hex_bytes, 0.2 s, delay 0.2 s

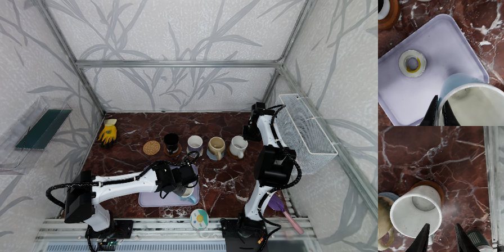R 331 742 517, 8 98 17, 97 -4 -24, 38. L -51 769 285, 10 94 34, 86 9 -50, 8. Camera 883, 0 77 64, 100 0 0

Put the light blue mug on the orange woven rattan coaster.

8008008008008008009768067FE7FA8067F7803FFF
